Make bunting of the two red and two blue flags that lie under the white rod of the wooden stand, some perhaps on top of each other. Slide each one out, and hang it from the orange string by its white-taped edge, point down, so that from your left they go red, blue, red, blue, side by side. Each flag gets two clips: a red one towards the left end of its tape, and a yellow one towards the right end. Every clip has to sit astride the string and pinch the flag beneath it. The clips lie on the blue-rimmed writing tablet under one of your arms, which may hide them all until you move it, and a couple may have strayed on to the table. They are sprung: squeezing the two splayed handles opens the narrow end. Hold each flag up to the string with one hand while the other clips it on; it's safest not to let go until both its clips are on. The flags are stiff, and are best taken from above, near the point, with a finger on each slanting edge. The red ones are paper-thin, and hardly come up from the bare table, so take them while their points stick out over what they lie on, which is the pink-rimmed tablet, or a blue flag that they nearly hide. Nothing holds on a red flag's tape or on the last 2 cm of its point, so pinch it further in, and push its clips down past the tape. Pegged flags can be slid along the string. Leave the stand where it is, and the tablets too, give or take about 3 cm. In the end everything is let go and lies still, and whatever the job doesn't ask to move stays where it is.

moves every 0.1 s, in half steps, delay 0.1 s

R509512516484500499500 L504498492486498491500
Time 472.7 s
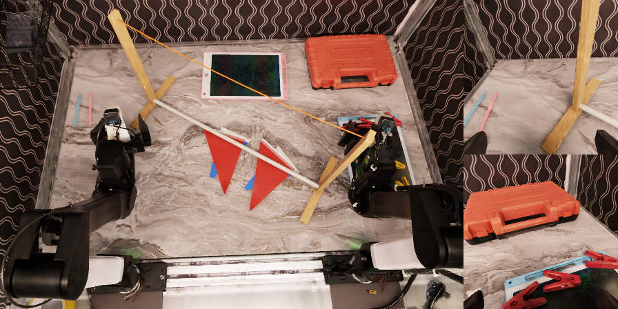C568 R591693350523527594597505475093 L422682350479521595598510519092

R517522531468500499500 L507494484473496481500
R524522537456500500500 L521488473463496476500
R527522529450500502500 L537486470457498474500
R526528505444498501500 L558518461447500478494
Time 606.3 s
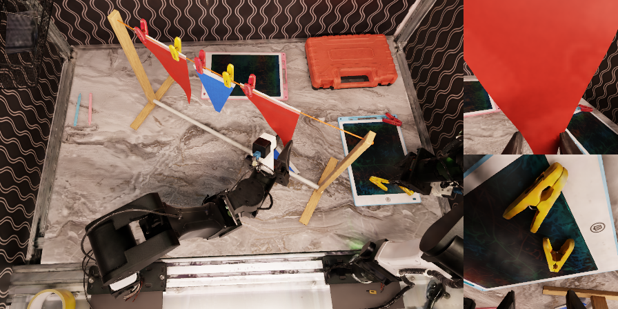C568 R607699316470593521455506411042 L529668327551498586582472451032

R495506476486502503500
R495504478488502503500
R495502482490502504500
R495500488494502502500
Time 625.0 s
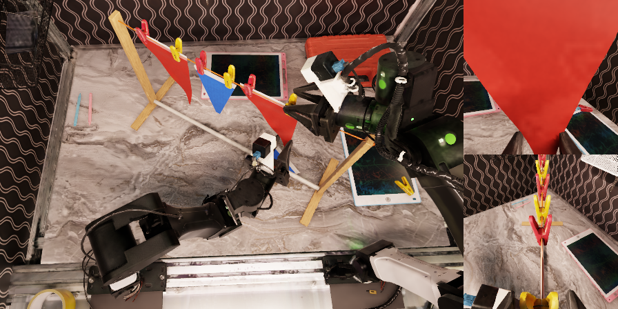C568 R525624327422543545550501587042 L529668327551498586582472451031

hold
hold
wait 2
R518476499500502498500 L500500500500500500518
R534452500500504496500 L500500500500500500518
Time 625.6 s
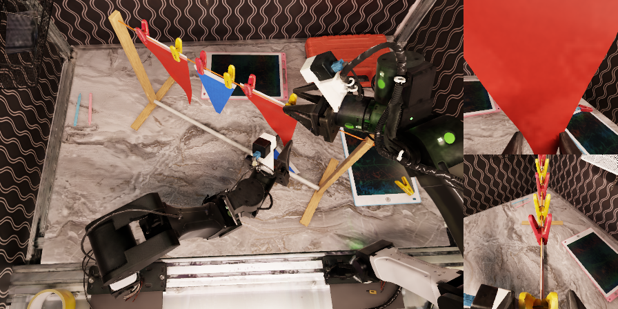C568 R525624327422544545550501587042 L529668327551498586582472451038

R540442498 L500500500500500500511
R553468512496506490500
R561504525489508481500
R560526535483510479500
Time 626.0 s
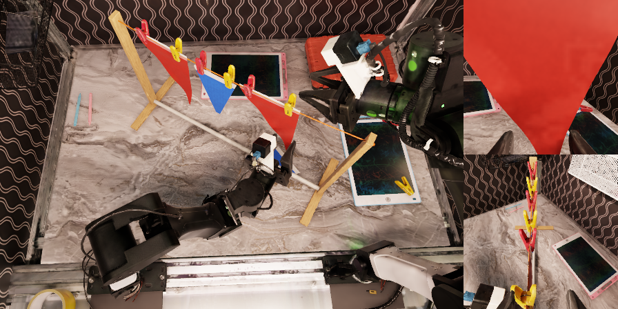C568 R532614330424543550554496584042 L529668327551498586582472451048

R558546537481508477500 L489500479500500502500
R557556533481508477500 L476502459498500504500
R560558535483508477500 L465500438498502506500
R545548524487506481500 L470484447
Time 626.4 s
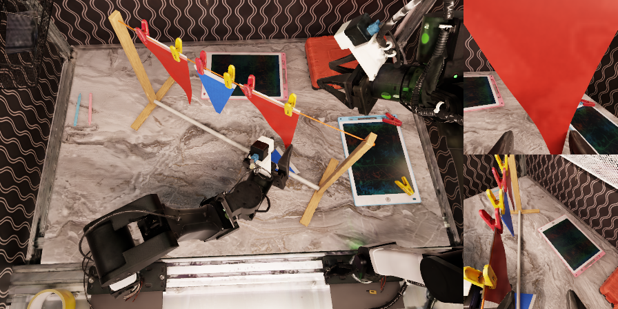C568 R541618338433554551558497581042 L527671325551501586583474451048

R549550526487506481500 L476480459498502502500
R553554528487504479500 L479492471494502508500
R562560539485506475500 L475506471489504516500
R551554528485506479500 L481508475489504514500
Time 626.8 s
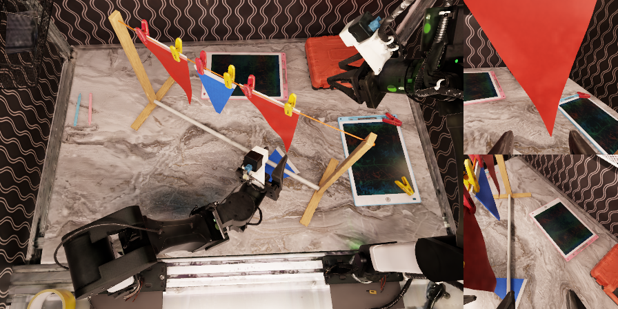C568 R549625343439562549560496580042 L523669319553504585583476449048

R549560524485504479500 L487516477487508517500
R553562520485504477500 L491528480483510521500
R563566527483504475500 L489534479481512525500
R551556522485504479500 L491528482483510521500
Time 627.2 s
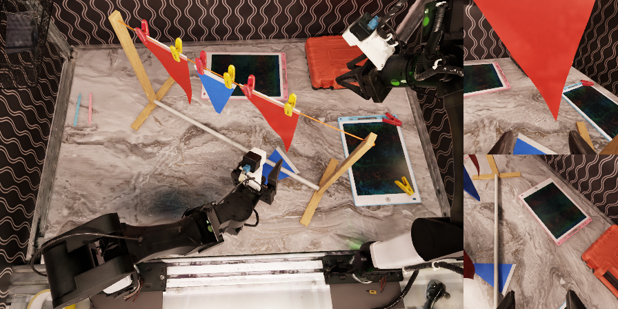C568 R556633349446570546562496579042 L521670317554514583584480449048

R553562518483502479500 L491530482481512521500
R555564515483500479500 L489530483481512523500
R563570517483500475500 L487528485479512523500
R551560512483502479500 L490514490483510517500
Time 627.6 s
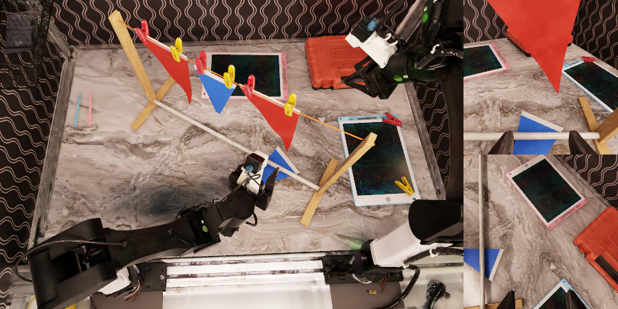C568 R564641353453578542562495578042 L519676314556528578583486445048

R552564510483500479500 L492510490483508515500
R558562509483500479500 L492510490483510517500
R568570511481500477500 L489510487481510519500
R556560507481500479500 L490504492485508513500
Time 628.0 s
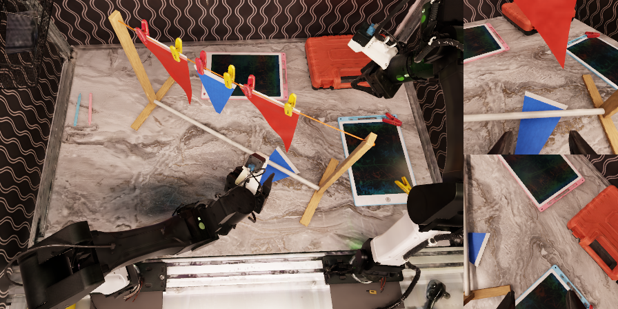C568 R571650357461584537562494578042 L517681312555542572582491443048

R554564504481498479500 L488504489483508513500
R558566501481496477500 L489506487483508517500
R568572503479498475500 L487508487481510519500
R558562501481498479500 L490500490485508513500
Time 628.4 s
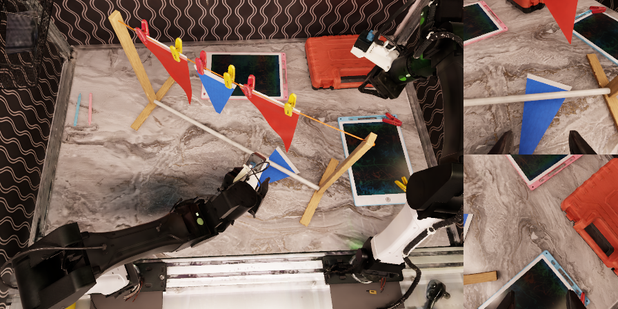C568 R579658360469590531560494579042 L515685311553554566580494441048

R558564499479498479505 L486502489483508515500
R560564495479496479505 L485504487483510517500
R570570495477496477500 L485504487481510519500
R558560493479498481500 L488500489487510515500
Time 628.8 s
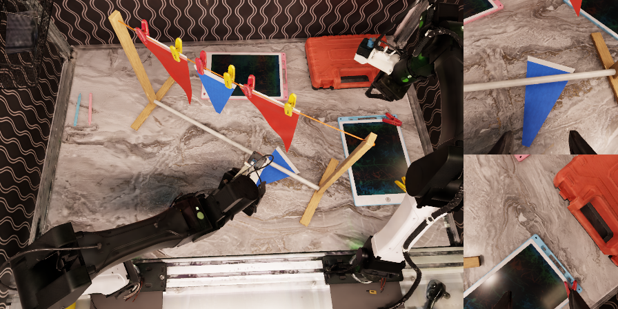C568 R588667362477594524559494581047 L512688309549565558579495439048

R558562493479498479500 L487504487485510517500
R560562491477496479500 L485508487485510521500
R570568493475496477500 L483510487481512523500
R561558489477496481500 L486510489485510519500
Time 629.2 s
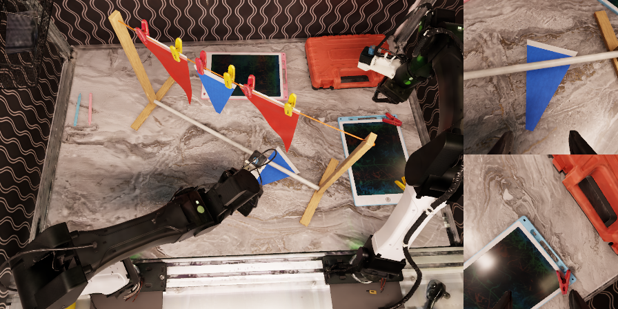C568 R596676364486597518557494582047 L510689308545573551577497436048

R561562483475496479500 L483520487483510523500
R563562481475496479500 L481524485481512525500
R571568483473496477500 L481522487479512527500
R557558483477498483500 L484514489483510521500
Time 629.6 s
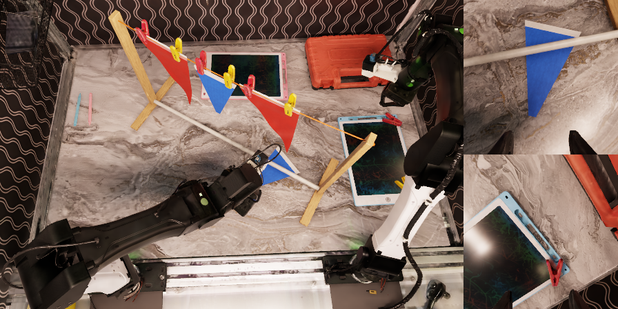C568 R605684365495599510555495583047 L508692306539582542575499434048

R555564484475498481500 L481516487479512525496
R555564488473496477500 L477522483475514529500
R546554490477496479500 L479518487479512527500
R539560490475498479500 L475522483475514531500
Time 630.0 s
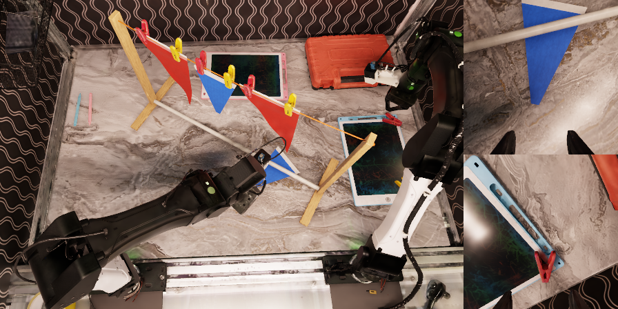C568 R613693366504600503554496584047 L506694306531589533572500431045

R531558489473500477500 L471524481470518535500
R524542491479500481500 L477518485475514527500
R515530481481502487500 L473520483473516529500
R505516472482502493500 L469520479468518533500
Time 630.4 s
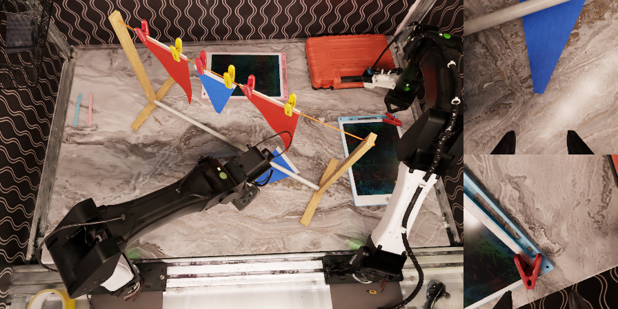C568 R618700368512599497553496585047 L503697305520596521568502427045

R501508474486502495500 L479526485466518533500
R499508474486502497500 L483528487469516531500
R499510476486502497500 L481522483477512523500
R497510478488502499500 L485516483483510515500
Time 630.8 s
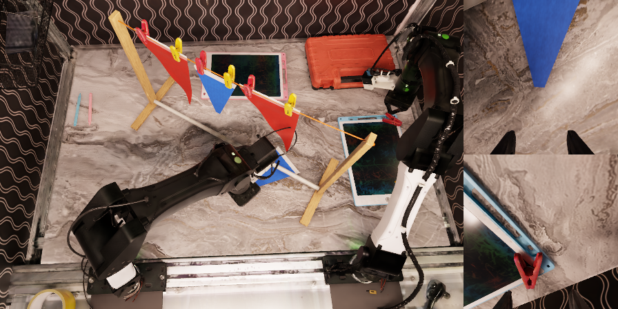C568 R618700368514599495553497585047 L503701305508599507563501422045

R497510484490502500500 L489510487490506510500
R498508490494502500500 L496512496492504508500
R500508494 L500514500494504508500
R500504498 L502516500494504506500
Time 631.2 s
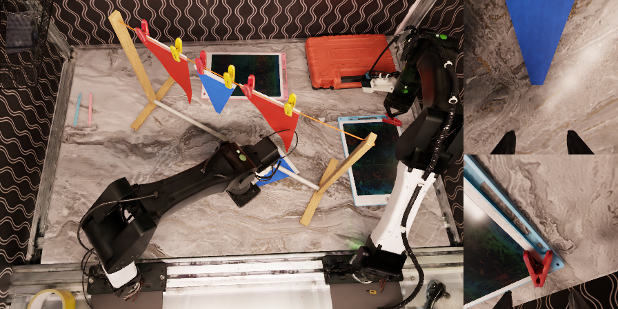C568 R618701365515598490553500585047 L502704304504600503561500421045

L500512500494502506500
L500506500494502504500
hold
hold
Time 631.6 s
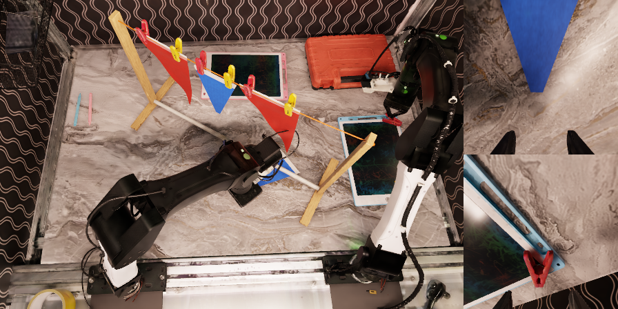C568 R618701365515598490554500584047 L503705305503600502561500421045

L496500496
L496500496
L494500496
L494502496
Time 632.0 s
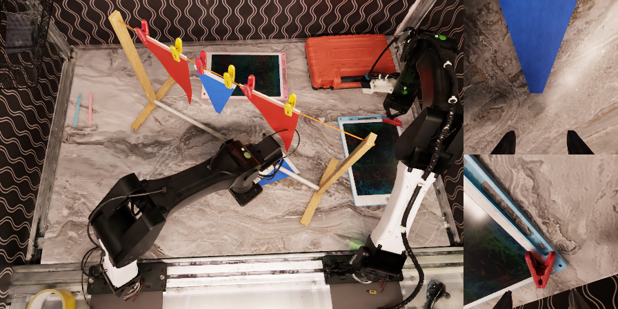C568 R618702365514598490554501584047 L503705305503600501561499420045

L494502496
hold
hold
hold
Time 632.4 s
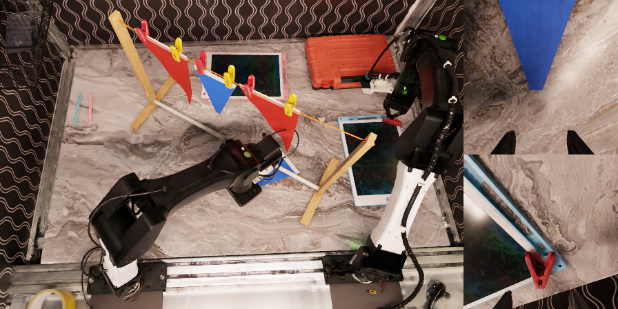C568 R618702365514598490554501584047 L502705305502600500560499420045

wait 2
R500518498493498488500 L517514517502502500500
R500532498487498479500 L531524529502504500500
R500542496483498475500 L537528534
R502542498485500479500 L533524534502504498500
